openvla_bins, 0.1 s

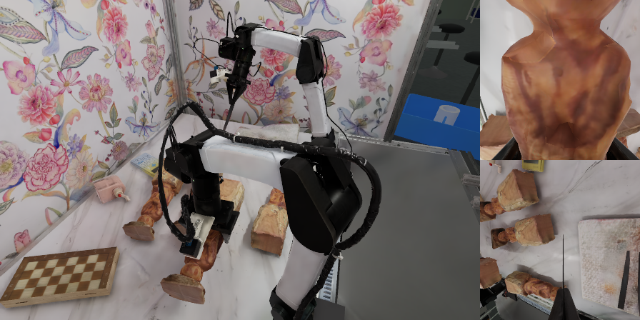R -29 -218 1035, -28 93 22, 40 -9 91, 2. L -68 176 664, 1 81 58, -96 -15 23, 77. Camera 675, -1 -80 -59

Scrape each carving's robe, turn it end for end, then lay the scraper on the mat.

128 128 128 128 128 128 0 128 128 128 128 128 128 98
